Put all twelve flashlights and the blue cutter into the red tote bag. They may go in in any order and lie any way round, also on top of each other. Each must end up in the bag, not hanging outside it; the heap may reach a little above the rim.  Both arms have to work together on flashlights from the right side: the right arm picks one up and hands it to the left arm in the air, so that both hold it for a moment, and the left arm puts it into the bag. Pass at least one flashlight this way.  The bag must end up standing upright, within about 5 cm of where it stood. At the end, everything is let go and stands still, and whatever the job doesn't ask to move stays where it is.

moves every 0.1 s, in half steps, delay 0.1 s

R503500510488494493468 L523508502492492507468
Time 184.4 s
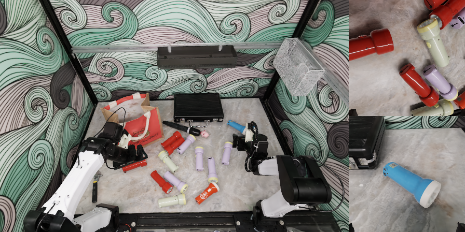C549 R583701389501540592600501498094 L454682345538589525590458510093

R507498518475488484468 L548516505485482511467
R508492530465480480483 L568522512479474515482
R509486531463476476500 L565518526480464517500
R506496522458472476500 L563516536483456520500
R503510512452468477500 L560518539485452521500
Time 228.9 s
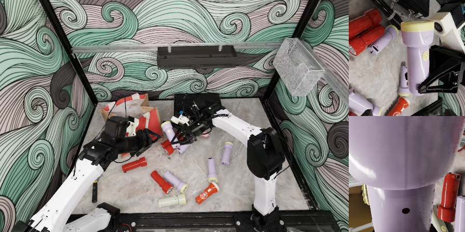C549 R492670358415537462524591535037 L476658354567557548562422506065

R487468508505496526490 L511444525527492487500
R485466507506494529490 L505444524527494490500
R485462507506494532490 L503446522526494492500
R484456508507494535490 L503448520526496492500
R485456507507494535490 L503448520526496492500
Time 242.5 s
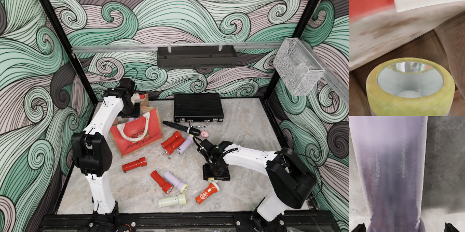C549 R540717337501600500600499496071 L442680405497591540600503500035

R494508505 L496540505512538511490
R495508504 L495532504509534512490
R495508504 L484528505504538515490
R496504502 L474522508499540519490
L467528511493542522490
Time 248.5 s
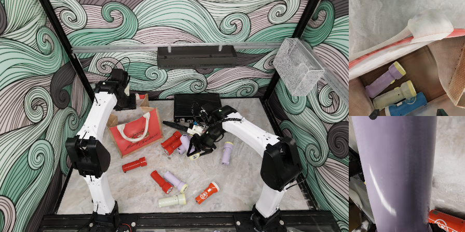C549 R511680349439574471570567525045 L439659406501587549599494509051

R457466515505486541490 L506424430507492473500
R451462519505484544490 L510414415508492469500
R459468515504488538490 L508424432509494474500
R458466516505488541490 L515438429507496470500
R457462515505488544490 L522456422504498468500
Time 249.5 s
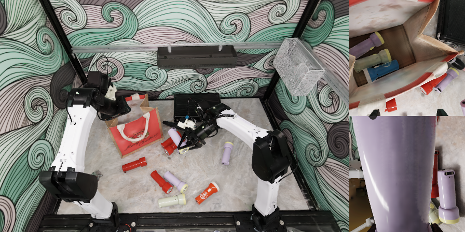C549 R499674355421549464539586531045 L444644377528581551591460513054

R450448521510488554490 L559472427515506456515
R451448519511488553490 L560476432515506459508
R453448520509490551490 L569478439516506457500
R454448519508490550490 L577484445519508457500
R458454514506490549490 L579488449518508459500
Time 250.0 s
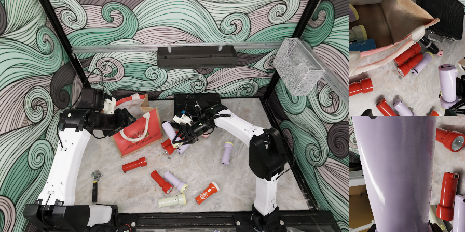C549 R493668359413534464520591536045 L452646364544573552581443511065

R468468504504490538490 L582492463520506460500
R480480497501492526490 L584492477521506461500
R486480495503492520490 L581496485520504463500
R490484493503492517490 L560486497517502470500
R493488490502492514490 L548478505519500474500
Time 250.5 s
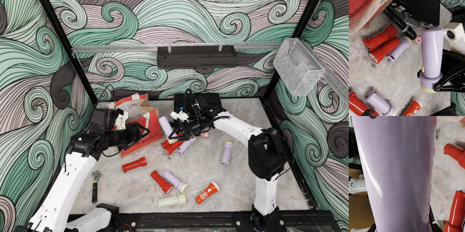C549 R490666361410525464511592537045 L467652355559563551570429506065

R494490488501492513490 L542478511518498479500
R495490489500492510490 L540486510517500480500
R498492493501494508490 L535486506516500485500
R500494497501498506490 L528482508516498485500
L522478507517498487500
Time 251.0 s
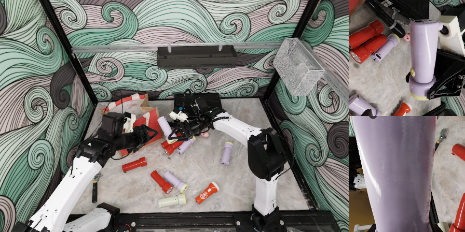C549 R489664360410520461504593537045 L473654356563557552565424504065

L521478505517498487500
L519480504515498489500
L520482503514498488500
L516480502514500488500
L510478503513498489500
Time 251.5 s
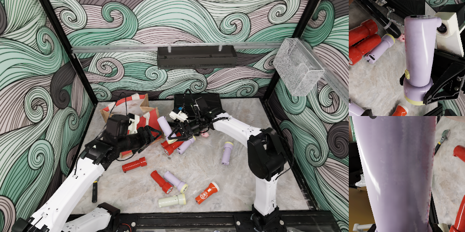C549 R489665360410519461503593538045 L477656357565555553563422504065

L506474502514500491500
L504474501513500492500
L506476499513500492500
L504478498512500494500
L504480498509500494500
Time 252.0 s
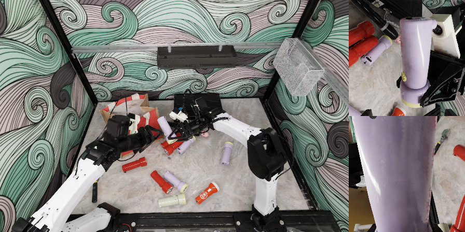C549 R489665360410519461504593537045 L477655357566552555561421501065

L503486500508500496500
L502494501
hold
hold
hold
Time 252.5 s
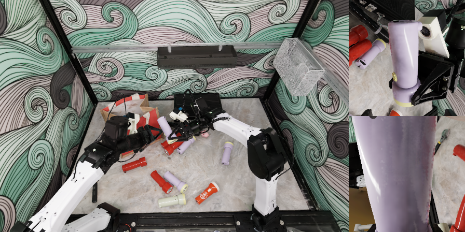C549 R489665360410519461504593537045 L477652357567548556559419498065

L507510520497500500500
L514516542496498499500
L521524563494498498500
L524522569495498496500
L517502552
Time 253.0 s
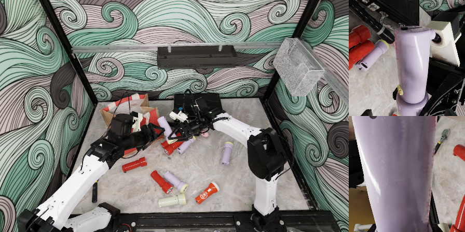C549 R489665360410519461504593537045 L480659364566552554560420503065

L518490543505498494500
L523482537508500493500
L528488536506500495500
L525494533505500496500
L523492529
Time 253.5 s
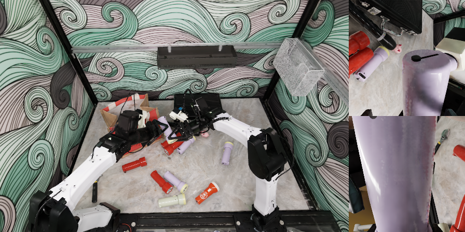C549 R489665360410519461504593537045 L484662370566551554559419504065

L515486523505498496500
L512486521
L513488519
L515492521
L516496522
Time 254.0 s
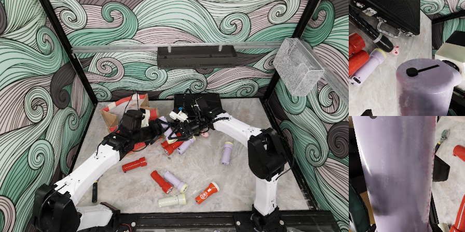C549 R489665360410519461504593538045 L486662372567550555558419503065

L515494521
L511490518
L507486515
L505484514
L505484511
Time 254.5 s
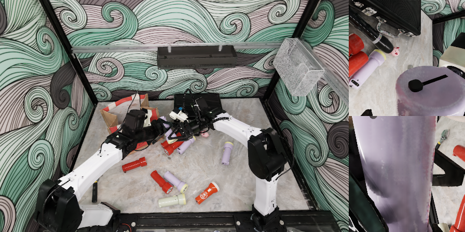C549 R489665360410519461504593538045 L487663373567550555558419503065

L505486511
L505486511
L504490508
L502496504
hold
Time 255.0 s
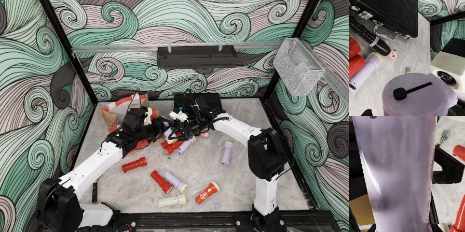C549 R489665360410519461504593538045 L488662374567549556558418502065

hold
hold
L500500500500500500460
L500500500500500500460
L500500500500502500471
L499502502499500502483
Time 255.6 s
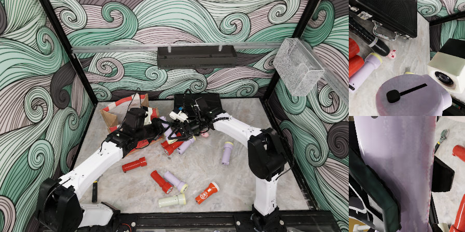C549 R489665360410520462504593538045 L488661374567548556557418502035

L499502502499500502483
L498502499499500502483
hold
hold
R498500499500498500522
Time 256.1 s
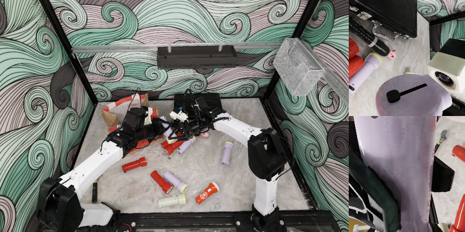C549 R489665360410520462504593537045 L488661375567548556557418502035

R498500499500498500522
R498500499500498500519
hold
L502494501
L502494501
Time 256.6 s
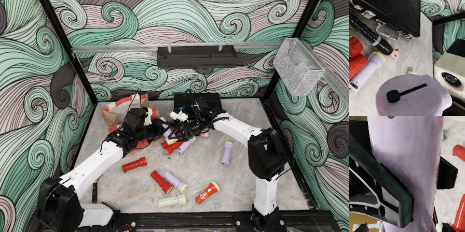C549 R489664360410520462504592538066 L488662374566550556559419503035

R522496511 L480490490
R546494521 L458486476
R565502520506498495500 L435476467496498509490
R579520514512498491500 L418474463489494522490
R571534495509496487500 L432482465485496524490
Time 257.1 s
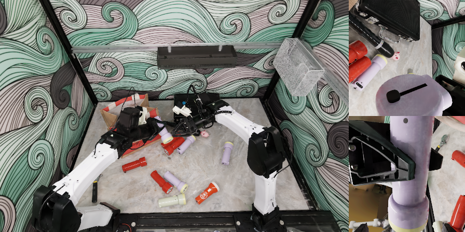C549 R496659364410521463502589546066 L480658373563552558561421505035

R563546474517492480495 L442484475480494530490
R561554468529490474495 L441492479476488537490
R557558463538486471500 L444494489472484544490
R556556457542486469500 L442504497470480548490
R554550453547484470500 L441518499468478551490
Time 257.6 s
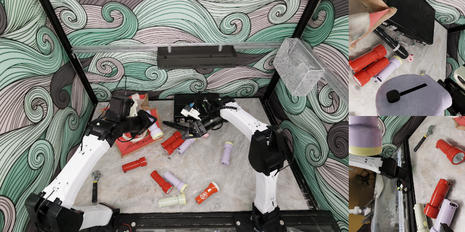C549 R505666359415536463506578562062 L471648373548566558573434515035

R550548452547482470500 L438522499467476552490
R545552456547480470500 L441520499468476554490
R541558458545480469500 L443516500471476553490
R538560456545476469500 L442516502473474554490
R538560456546476467500 L439516502473472554490
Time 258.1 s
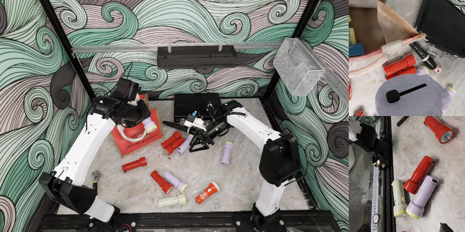C549 R512672350426558467507556582062 L464645378520582554585459532035

R538556458545474469500 L438516504474470555490
R540556462544474468500 L438514504474470555490
R540556465542474466500 L447518491478476543490
R543558465540472465500 L457522481482484529490
R544556463539472464500 L464524471484488518490
